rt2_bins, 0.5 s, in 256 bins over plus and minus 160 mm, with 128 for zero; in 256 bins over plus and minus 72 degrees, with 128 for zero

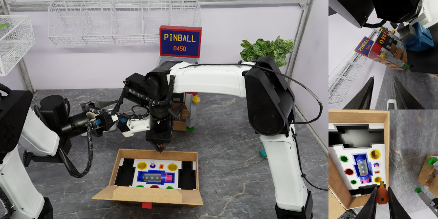R 247 11 116, 14 1 -99, 98 -16 14, 23. L 329 138 189, 55 -83 0, -42 -28 -86, 39. Camera -357 22 678, 81 -3 -58, -4 -100 0

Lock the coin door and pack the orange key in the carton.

0 128 129 115 130 130 129 219 128 128 128 128 128 128 145
